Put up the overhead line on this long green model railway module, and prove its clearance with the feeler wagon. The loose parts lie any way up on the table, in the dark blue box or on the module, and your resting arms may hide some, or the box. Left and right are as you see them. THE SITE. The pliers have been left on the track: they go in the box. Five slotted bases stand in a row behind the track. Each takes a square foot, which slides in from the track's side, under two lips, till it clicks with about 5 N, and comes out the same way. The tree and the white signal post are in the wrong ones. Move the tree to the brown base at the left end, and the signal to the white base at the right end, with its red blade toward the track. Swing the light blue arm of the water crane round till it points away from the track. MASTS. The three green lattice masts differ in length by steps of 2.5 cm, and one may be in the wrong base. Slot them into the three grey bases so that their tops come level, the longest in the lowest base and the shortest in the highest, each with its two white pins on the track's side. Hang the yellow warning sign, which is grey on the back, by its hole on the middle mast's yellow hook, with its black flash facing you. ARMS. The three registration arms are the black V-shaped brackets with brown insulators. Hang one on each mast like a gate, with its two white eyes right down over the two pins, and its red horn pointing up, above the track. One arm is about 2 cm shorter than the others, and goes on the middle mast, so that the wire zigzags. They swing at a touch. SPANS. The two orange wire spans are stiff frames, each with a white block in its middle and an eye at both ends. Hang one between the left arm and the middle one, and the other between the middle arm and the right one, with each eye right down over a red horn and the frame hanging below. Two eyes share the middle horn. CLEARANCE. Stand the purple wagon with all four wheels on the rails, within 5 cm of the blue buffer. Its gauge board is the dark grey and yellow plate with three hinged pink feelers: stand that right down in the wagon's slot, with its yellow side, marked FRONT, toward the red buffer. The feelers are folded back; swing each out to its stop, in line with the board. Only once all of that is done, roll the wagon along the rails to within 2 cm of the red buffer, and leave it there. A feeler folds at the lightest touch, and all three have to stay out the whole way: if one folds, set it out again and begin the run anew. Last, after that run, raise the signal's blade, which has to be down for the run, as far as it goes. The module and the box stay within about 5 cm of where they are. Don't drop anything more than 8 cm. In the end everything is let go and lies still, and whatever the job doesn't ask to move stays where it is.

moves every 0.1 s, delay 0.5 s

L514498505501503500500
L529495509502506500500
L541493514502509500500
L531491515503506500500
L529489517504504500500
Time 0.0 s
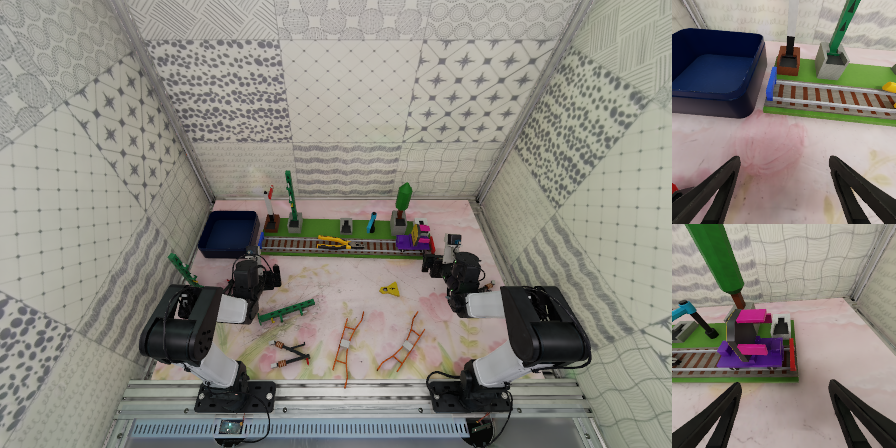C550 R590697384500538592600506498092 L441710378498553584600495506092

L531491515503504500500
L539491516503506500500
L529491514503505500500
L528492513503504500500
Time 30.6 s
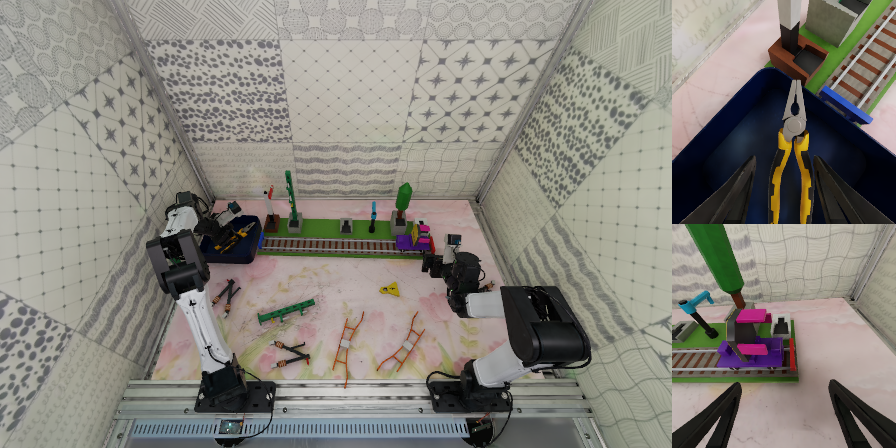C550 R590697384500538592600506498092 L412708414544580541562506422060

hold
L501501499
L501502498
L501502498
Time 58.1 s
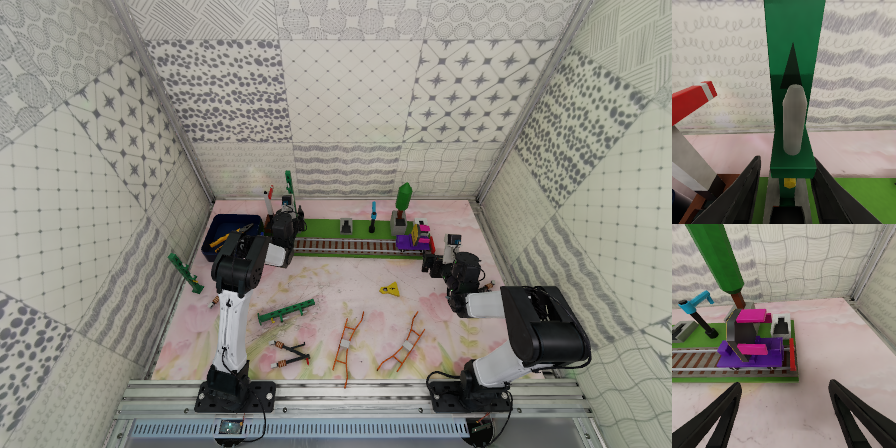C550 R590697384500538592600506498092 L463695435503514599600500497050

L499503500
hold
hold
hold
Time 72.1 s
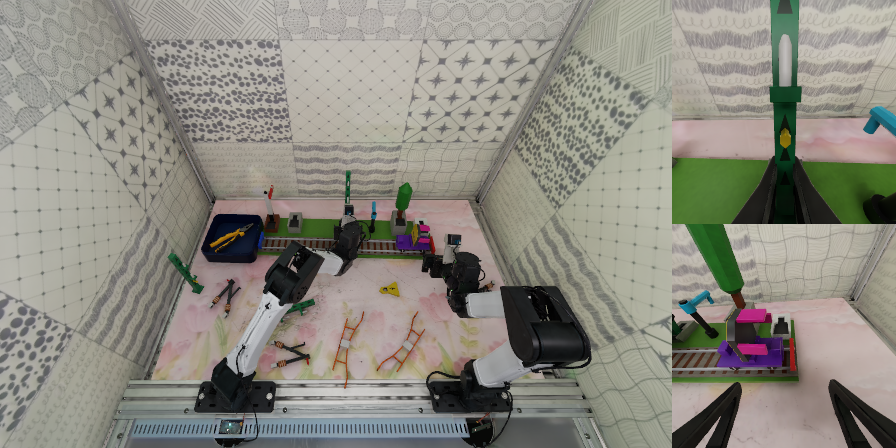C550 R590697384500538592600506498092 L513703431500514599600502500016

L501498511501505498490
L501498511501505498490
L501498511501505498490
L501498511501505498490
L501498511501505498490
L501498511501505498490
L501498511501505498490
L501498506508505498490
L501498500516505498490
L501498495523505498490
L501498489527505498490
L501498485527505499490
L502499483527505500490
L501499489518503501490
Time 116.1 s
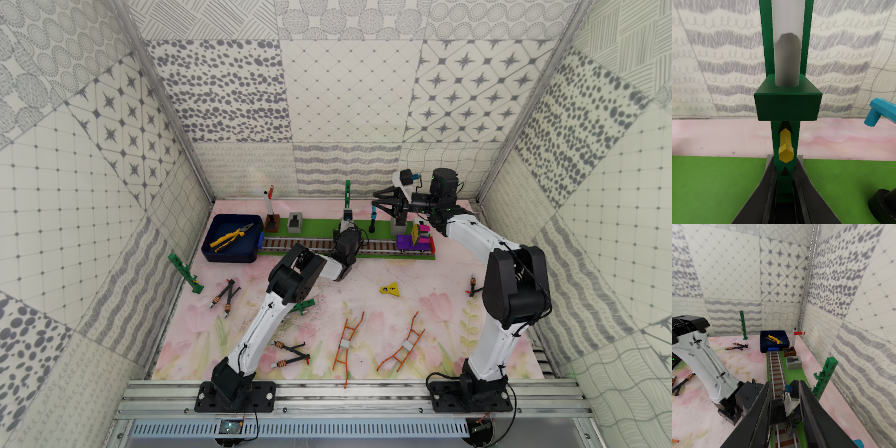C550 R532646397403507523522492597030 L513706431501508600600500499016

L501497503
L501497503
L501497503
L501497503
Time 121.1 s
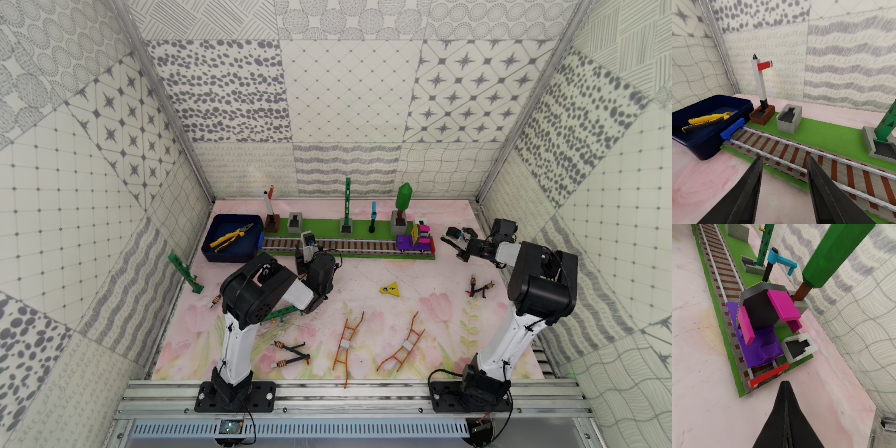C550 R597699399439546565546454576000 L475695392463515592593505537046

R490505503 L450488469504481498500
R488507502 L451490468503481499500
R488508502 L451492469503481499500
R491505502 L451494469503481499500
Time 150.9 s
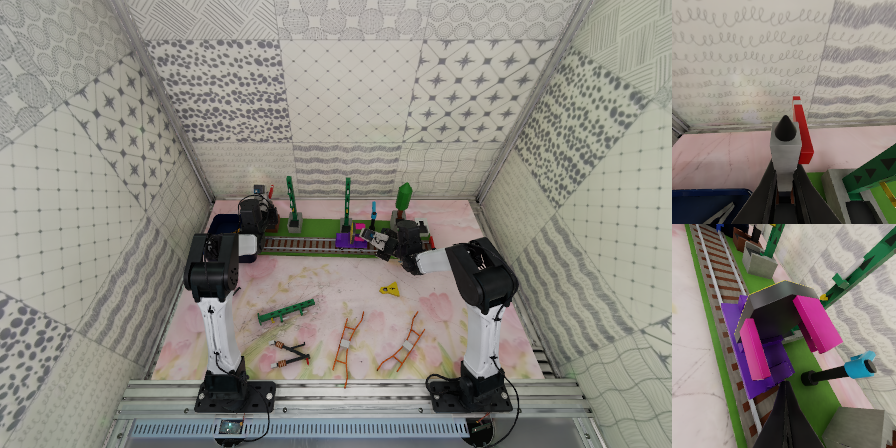C550 R533705405440544567544449574000 L440690437506527596600500494016

L498494491
L498495489
L498497488
L497499486499499499490
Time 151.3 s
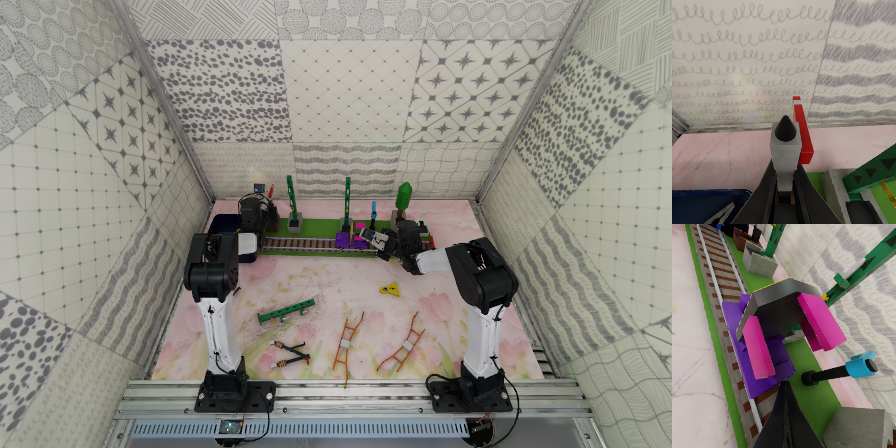C550 R533705405440544567544449574000 L441690437506529595600500494016

L497499487
L498501486
L498502484497500500490
L499502486
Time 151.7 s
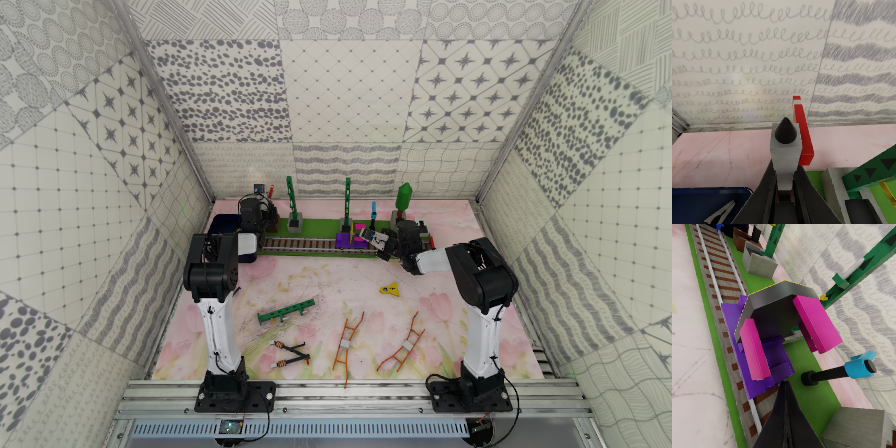C550 R533705405440544567544449574000 L441690437506530595600500494016

L499502488497500500490
L499502489
L499502489
L499502489
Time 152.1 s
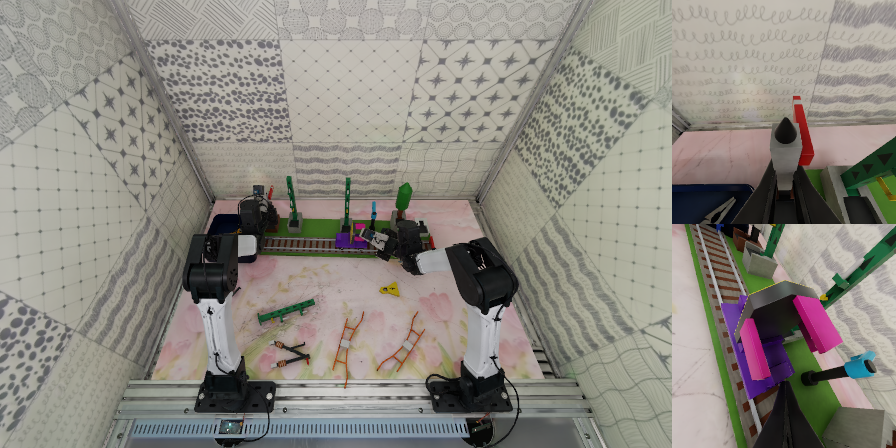C550 R533705405440544567544449574000 L440690436505528596600499495016

L499502489
L500502491
L500502495
L500502498
hold
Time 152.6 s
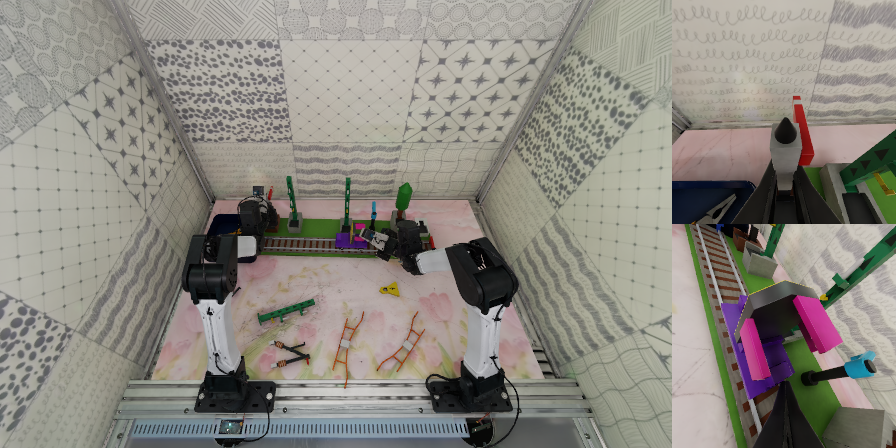C550 R533705405440544567544449574000 L440690435505528596600499495016

hold
hold
R507497497 L500501495
R514494495 L500500491
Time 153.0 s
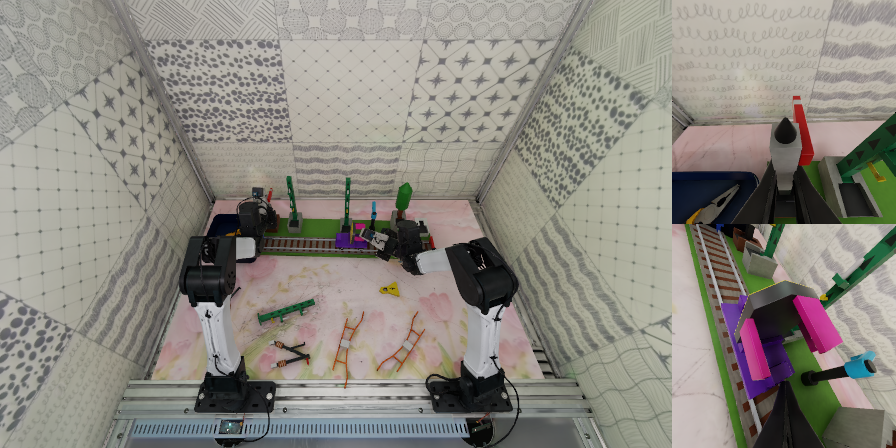C550 R533705405440544567544449574000 L440690432505530595600499495016

R518492492 L500500487
R521488488 L500500486499501501490
R526482481 L500495479501501501490
R528479473 L500490472503501501490
R521484477 L500489478503501501490
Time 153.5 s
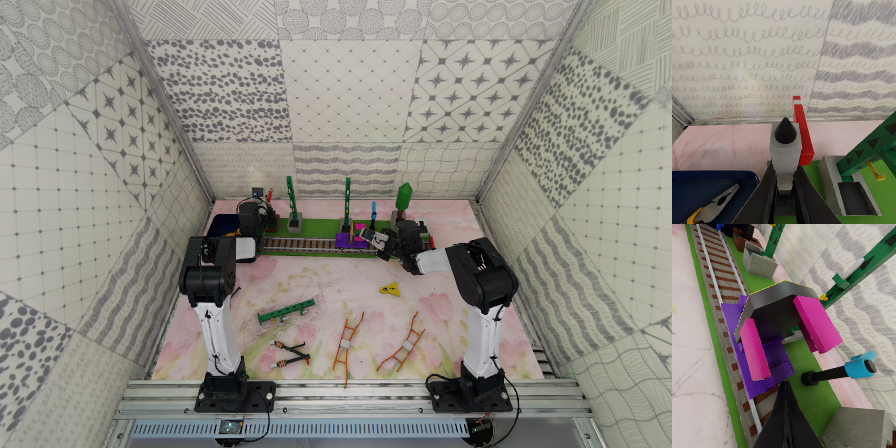C550 R533705405440544567544449574000 L440690432505530595600499495016

R504482476502495504536 L499478481505500500490
R489482474503490508536 L498467482507500500490
R487487475502490508524 L498461486509500500490
R484478475504488511500 L510455491512508502490
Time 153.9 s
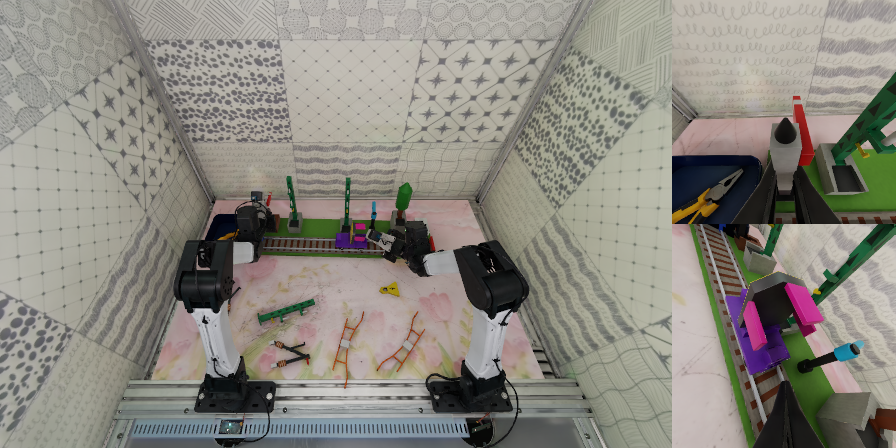C550 R539703401440545567544449574000 L440690425505532595600499495016

R482470474506486514500 L523458494512516504490
R478465468507484517500 L533466489511523506490
R476463465507483518500 L538466486512527507490
R475462464508482518500 L541465484513529508490
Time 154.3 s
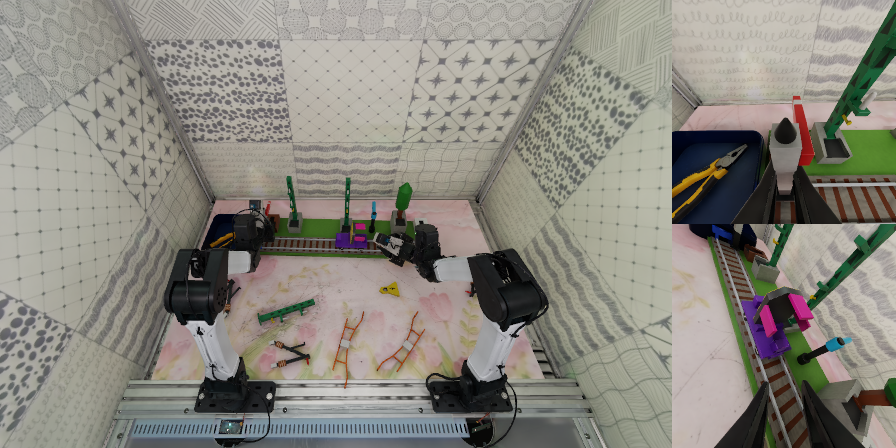C550 R542699394436542564543450575035 L440691416505536593600499495016

R475461464508482518500 L543464484514529508490
R476461463508482518500 L544467483514530508490
R477461463507482518500 L543470482514530508490
R470465470506484516500 L545473480513531508490
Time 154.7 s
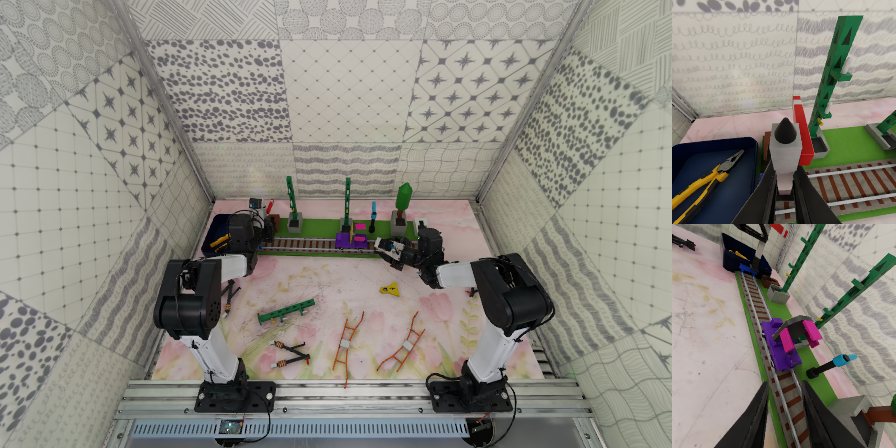C550 R538694388427534559539451578035 L444684412513532594599501486016

R463469478505486514500 L546475479513531508490
R471479487504491510500 L535477485511523505490
R485489496501496506500 L535477485512523505490
R498495501500500504500 L535476484513524505490
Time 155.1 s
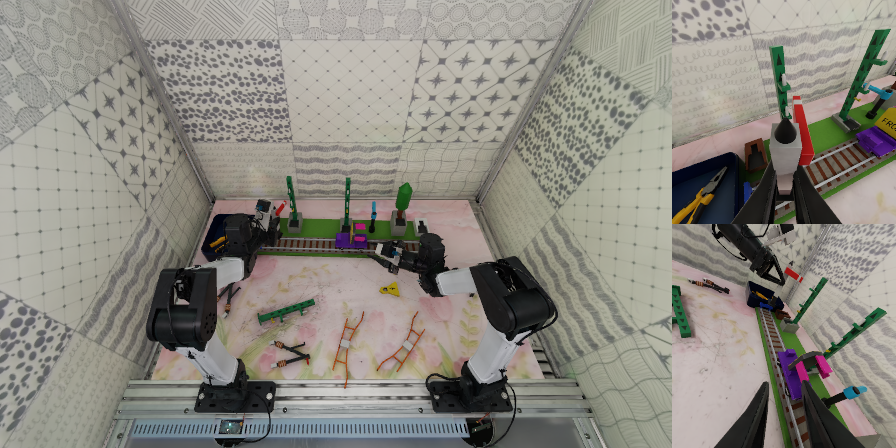C550 R531686379414518547534452581035 L454678406535528589592508462016

R502496503 L540474482514528506490
R502498503 L542471481515530506490
R502501503 L543469481516531506490
R502502503 L542469481516531506490
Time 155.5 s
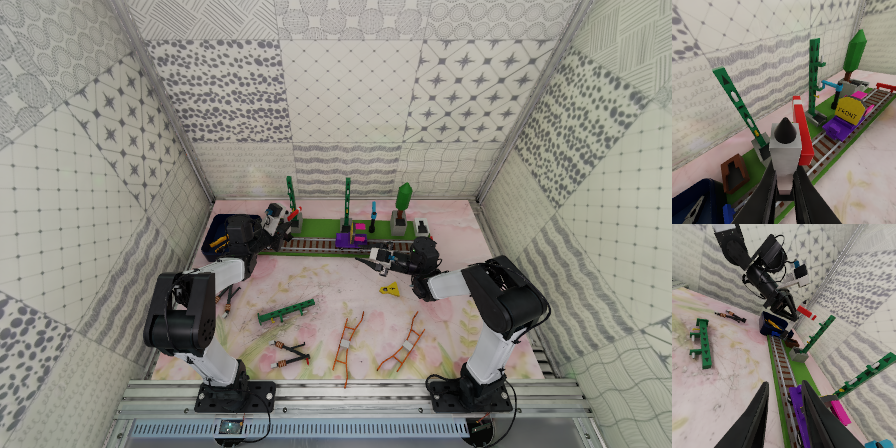C550 R520678370405503532527451583035 L466675400557527578577516438016

R502502502 L542473480515531506490
R502500502 L542477479514531506490
L541482478514531505490
L540487478512531505490
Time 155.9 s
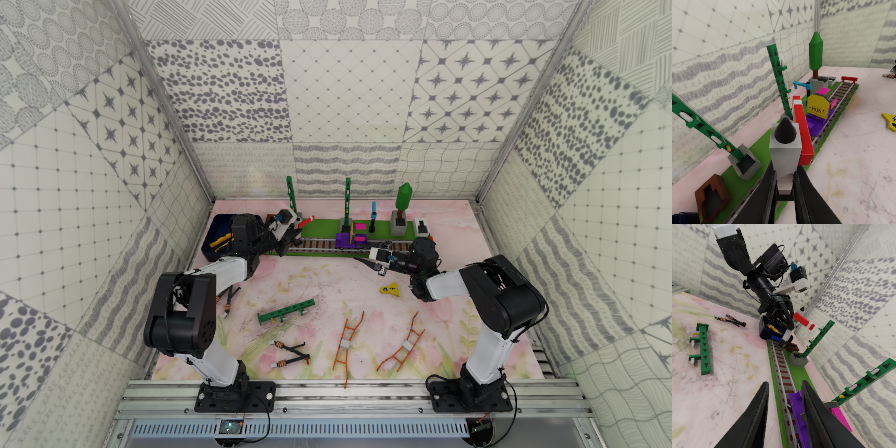C550 R519676370405501531527451583035 L477675393572528564560522423016

L540495479510530505490
L540500479509530505490
L537502479509529505490
L532502481508526504490
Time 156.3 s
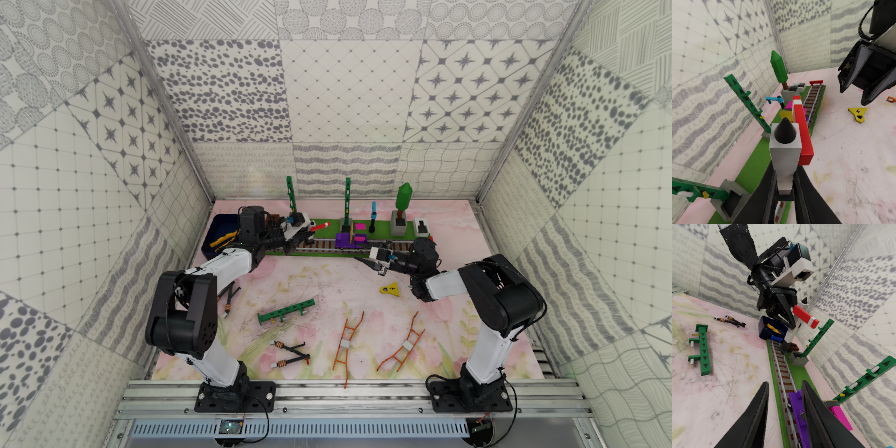C550 R519676371405500532528452583035 L489670386585529544535532412016

L526502484507522503490
L518500490505516500490
L515499491504514499490
L514497493504513498490
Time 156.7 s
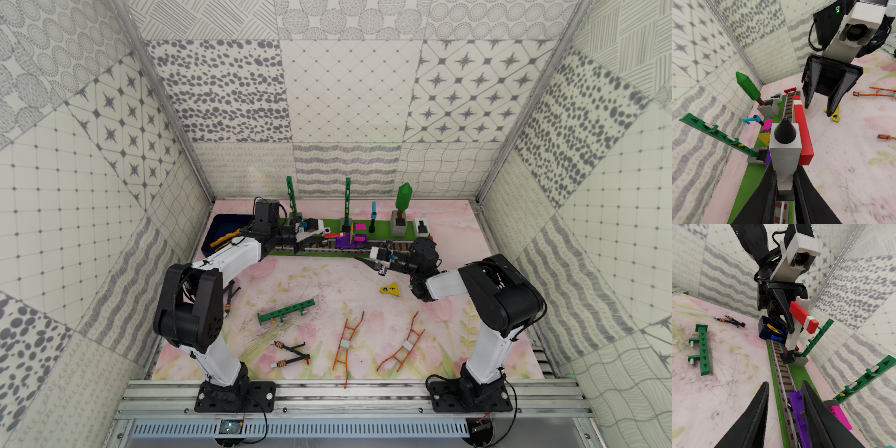C550 R519676371405500532528452583035 L500669380592533522508540409016

L516495493504513497490
L516494494504512497490
L515494494503511496490
L514494495503511496490
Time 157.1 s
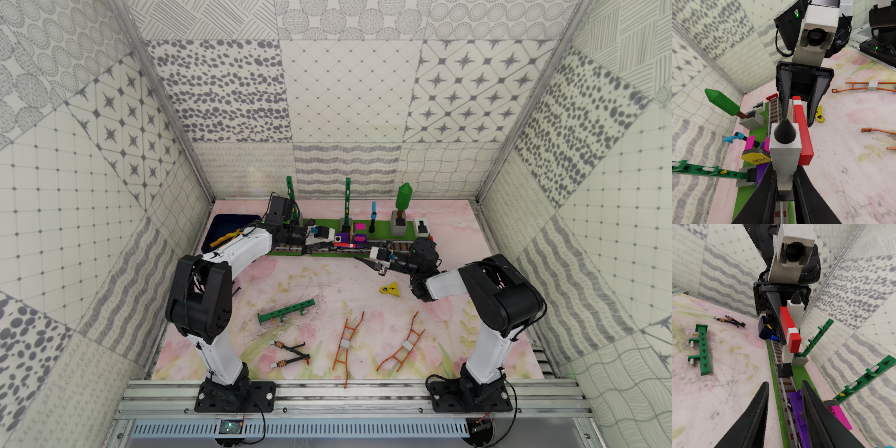C550 R519676371405500532528452583035 L507671374592538507489544411016

L514494496503510496490
L513494497503509496490
L511494498502507496490
L509494500502506495490
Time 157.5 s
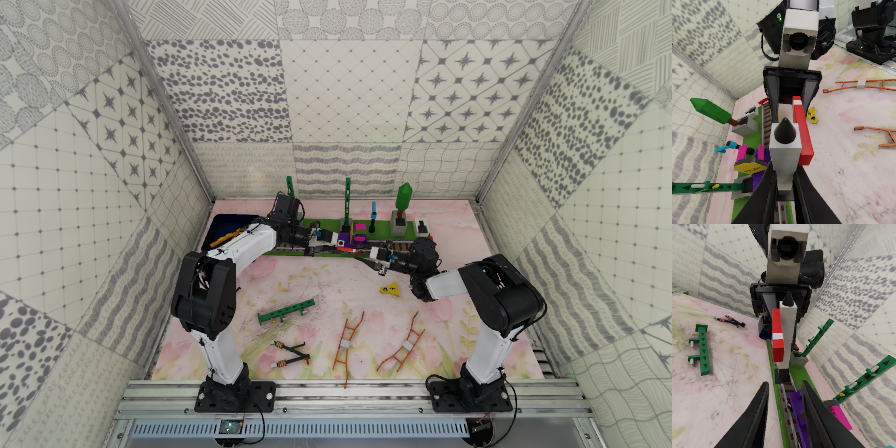C550 R519676371405500532528452583035 L510672372592540500480545413016

L508493502502505495490
L508493503502505495490
L508492504501504494490
L508492504501504494490
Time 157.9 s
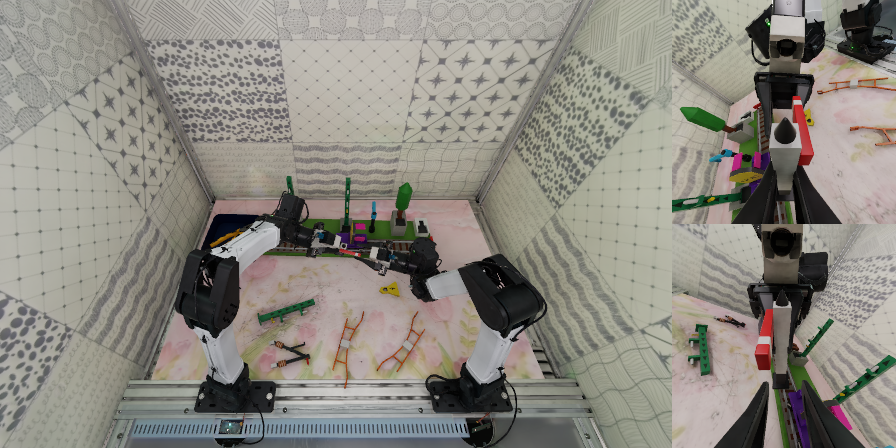C550 R519676371405500532528452583035 L512673370591541495474546415016

L507494503501503495490
L505495502502502497490
L503495502502501498490
L501497502
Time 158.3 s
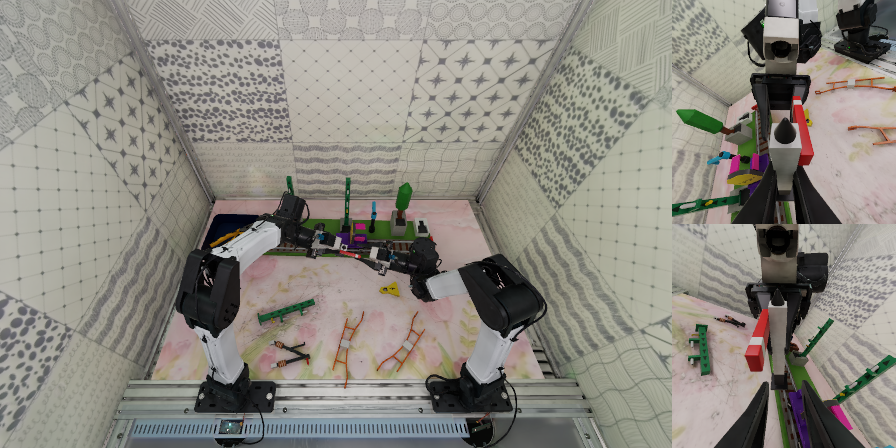C550 R519676371405500532528452583035 L512673369591541493473546415016

hold
hold
hold
L499502500
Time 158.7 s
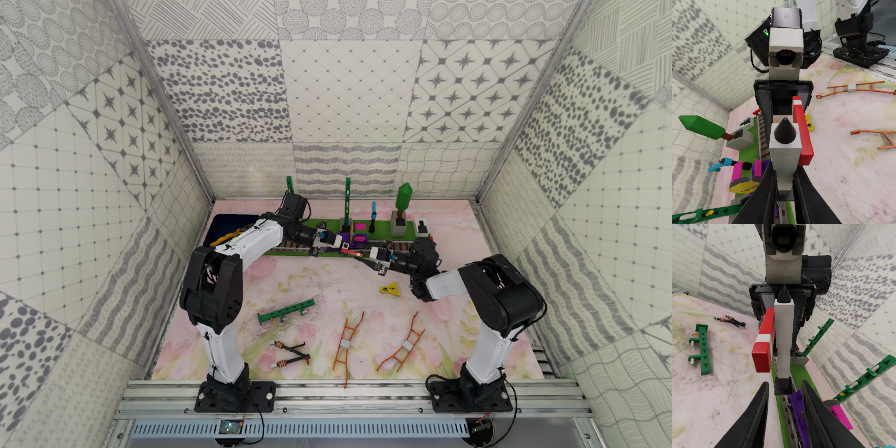C550 R519677371405500532528453583035 L513672370592538491472547416016

hold
hold
hold
hold
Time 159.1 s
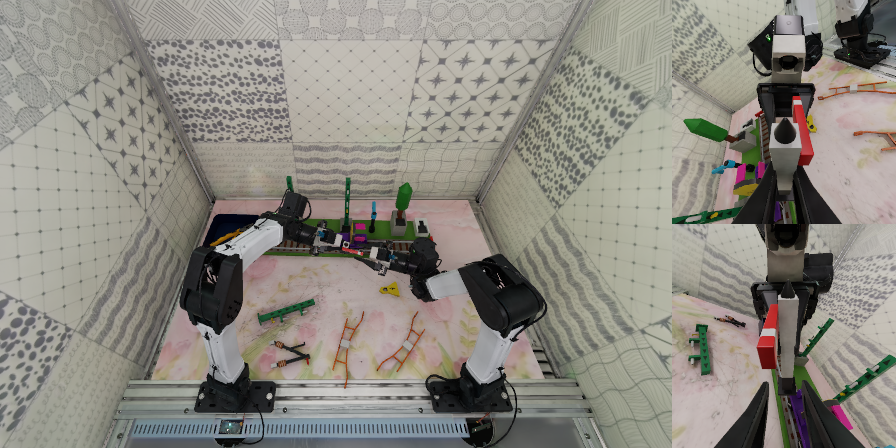C550 R519677371405500532528453583035 L514670370593537491473548417016

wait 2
R493499504
R487498507
R486497507
R484501507
R483507505
R484510505497501498500
R487509505497501498500
R488508505
R488508505
R487508505
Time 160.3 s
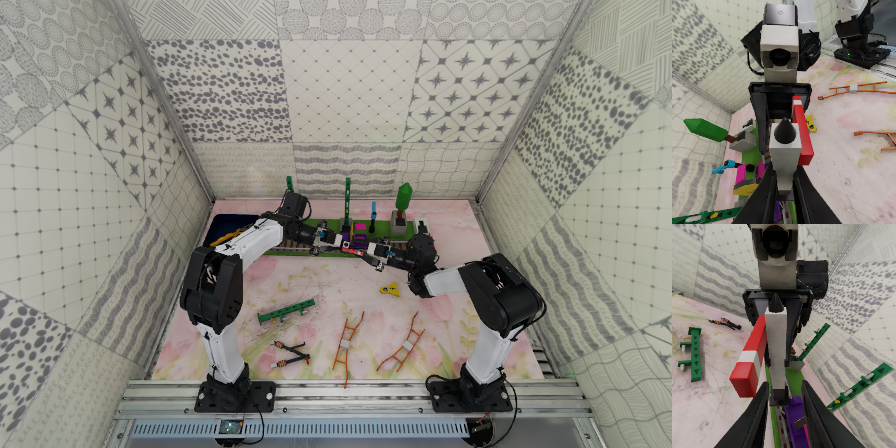C550 R517673373405499532529451582035 L514670370593537491473548417016

R486508504
R489508503
R492508502
R494508502
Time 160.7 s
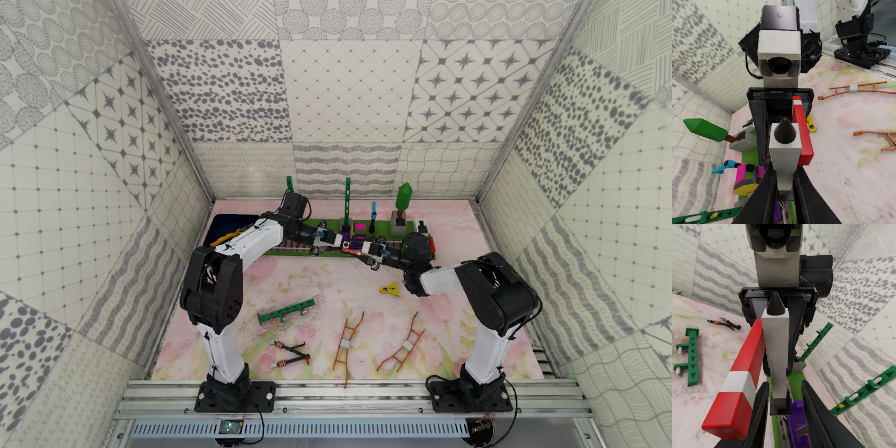C550 R514674374405500533529451583035 L514671370592537491472548417016

R495508501
R495508501
R495507501
R495506501
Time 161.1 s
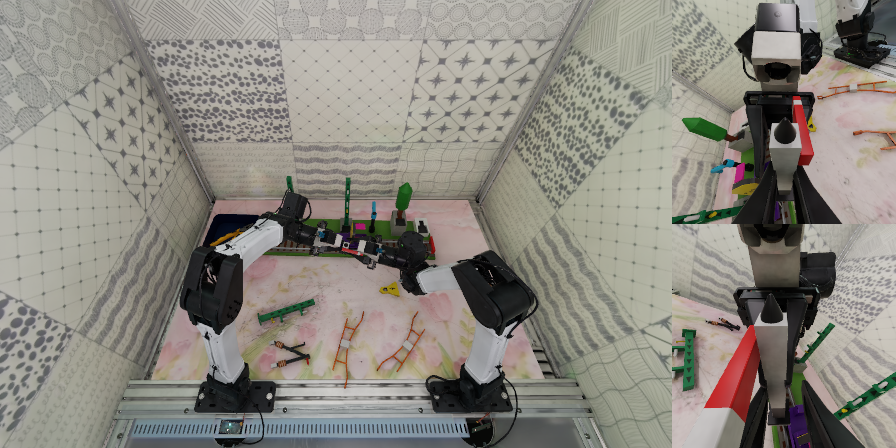C550 R512674375406500533529452583035 L514671370592537491472548417016

R497502500
hold
hold
hold
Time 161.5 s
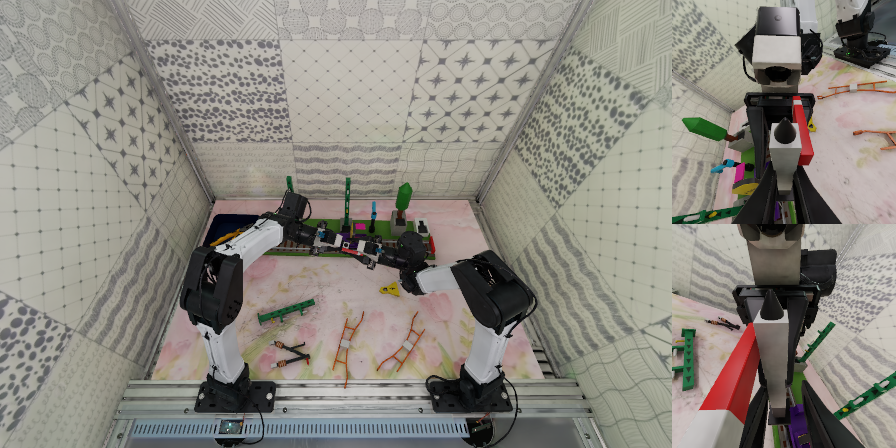C550 R512675375406501533529452583035 L514671370592537491472548417016

R500500500500500501465
R500500500501500501465
R500499501501500501484
R501498501501500501486
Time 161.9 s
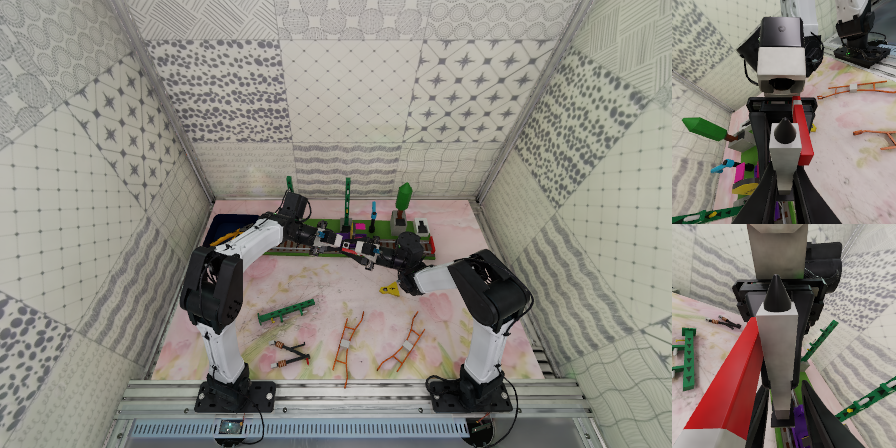C550 R510676375406502533528453583035 L514671370592537491472548417016

R501498501501500500486
R501498501501500500486
hold
hold
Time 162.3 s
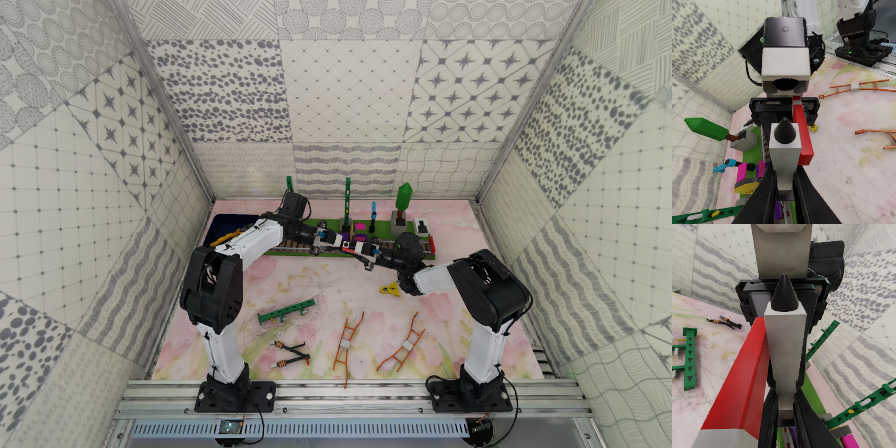C550 R510676375405502532528453584016 L514671370592537492473549417016

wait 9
L500499500500501500521
L500500500500501500521
L500499500500500500518
L502497503503500499500
R500502498 L502497504503500498500
R500502498 L502497504503500498500
R501502499 L502497503503500499500
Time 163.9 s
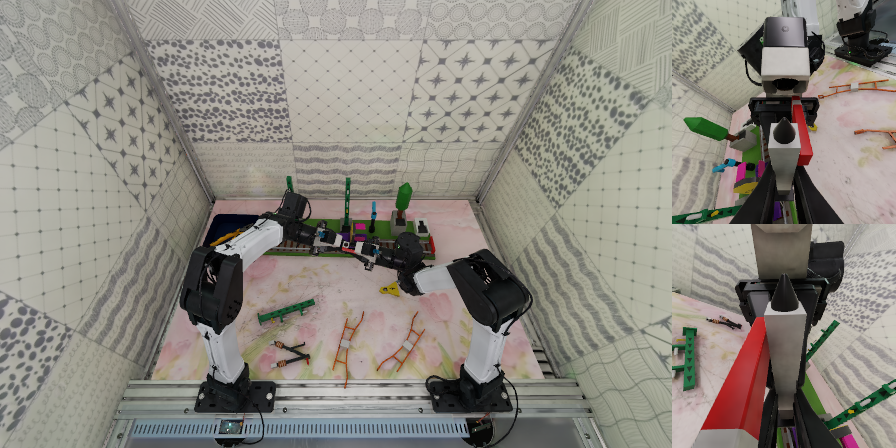C550 R510676375405501532528452583016 L513671370592538491472547416026

R501502499 L501498502
R501502499 L496496502
R500502498 L491494502
R500502498 L482490503
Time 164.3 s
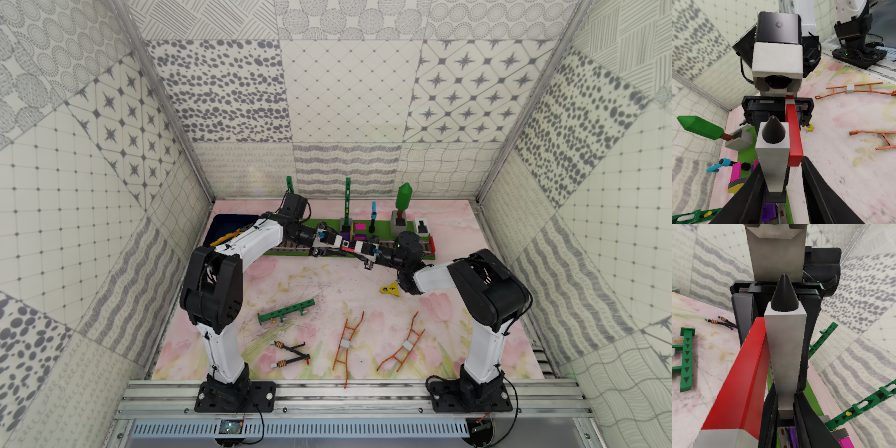C550 R510676375405501532528451583016 L513672369592538490472546416035

R501502499 L475487502
R516498502496507502490 L478489503
R530494505494514503490 L486494499
R529491505495514504490 L495498496
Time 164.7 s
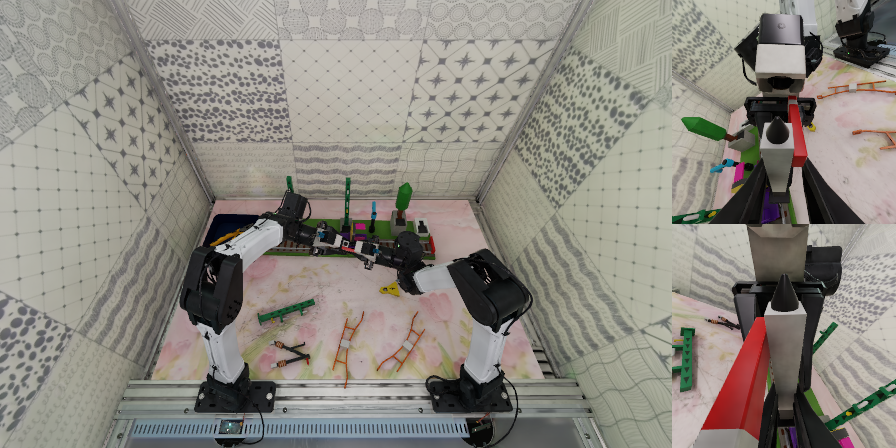C550 R510676375405501532528451583016 L513671370592538491472548417035

R535478510497518507490 L497499496
R538475512497521508490 L498498498
R530480509498516507490 L498498498
R534481512498518508490 L499497499
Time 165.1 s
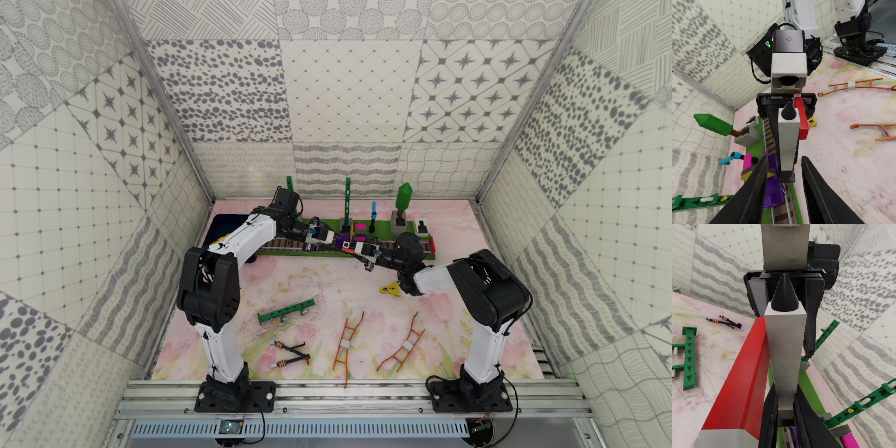C550 R510677375406502533528452583016 L508668371592537492473549417035

R538482515497520508490 L500498499
R532486511497517507490
R535483514498518508490
R537485517497520508490
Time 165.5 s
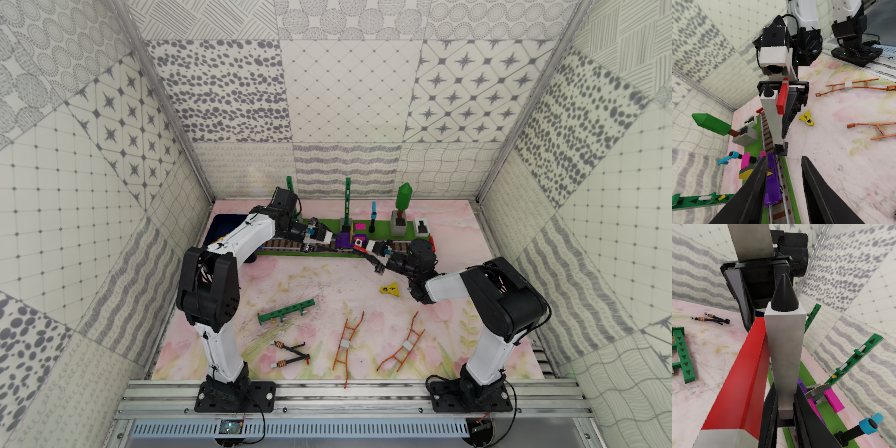C550 R522677375413504549544461581016 L507668371592538491472548417035

R531489514498517507490
R536489516498519507490
R538490517497520508490
R533489514498517507490
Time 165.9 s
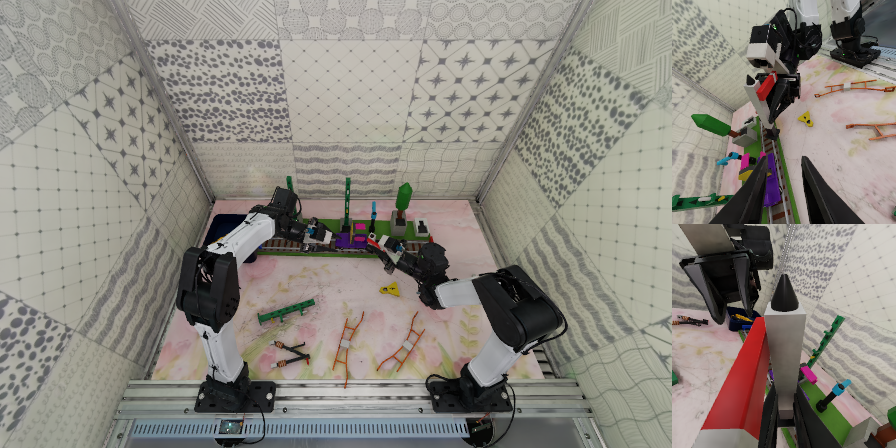C550 R530675378421503561557466575016 L507668370592538490472548417035

R537489517498518507490
R539492518497519507490
R534494515497517506490
R536497517496518507490
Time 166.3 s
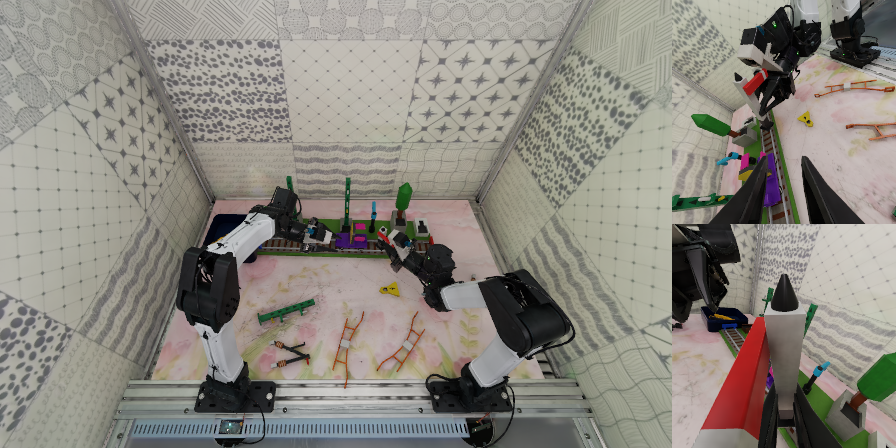C550 R540675382433503575571473565016 L507668370592538490472548417035

R538497518495519507490
R534497516496517506490
R537497520496518507490
R538496523497519507490
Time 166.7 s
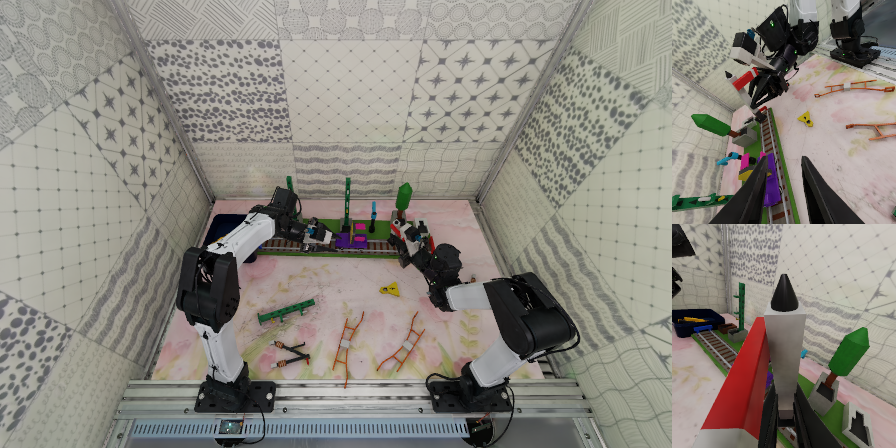C550 R551674387447503585583479552016 L507668370592538490472548417035

R534494522498517507490
R535498526497518507490
R536505528496519507490
R534506527496517506490
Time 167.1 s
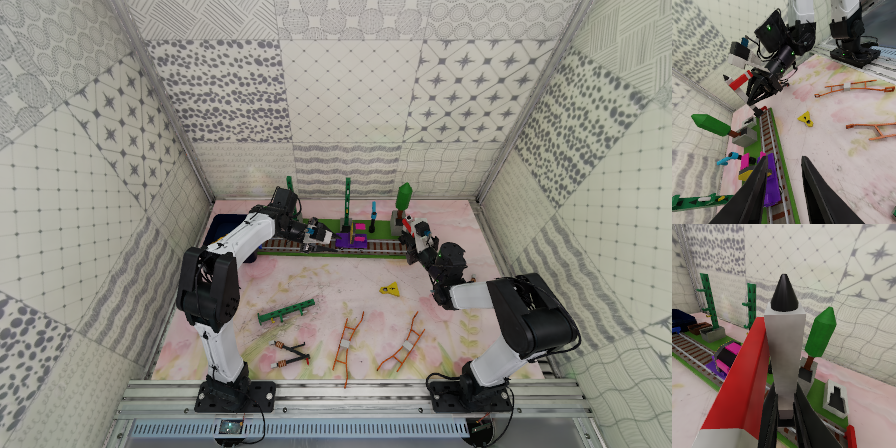C550 R560677391462507592591485539016 L507668370592538490472548417035

R537508528496518506490
R536508528496518506490
R535508529497518506490
R526505521498513505490
